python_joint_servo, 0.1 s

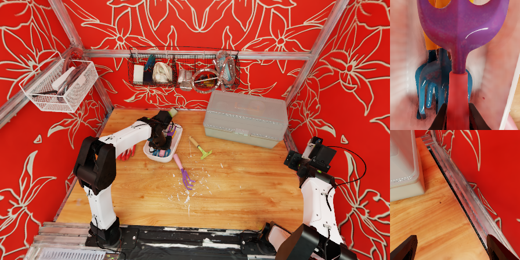R joints -31 62 43 -22 -3 -3, 288 -466 161, 67 -34 -66, -46 -89 0, 80. L joints -22 111 86 -50 -5 -16, 394 151 71, 25 -2 -97, -10 -99 -1, 23. Camera -98 -34 794, 65 3 -76, 4 -100 -1
right.servo_j([-0.541, 1.088, 0.756, -0.391, -0.049, -0.051])
right.gripper.move(0.080)
left.servo_j([-0.392, 1.945, 1.499, -0.873, -0.084, -0.286])
left.gripper.move(0.023)

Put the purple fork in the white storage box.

right.gripper.move(0.081)
left.servo_j([-0.386, 1.953, 1.474, -0.836, -0.073, -0.274])
left.gripper.move(0.035)
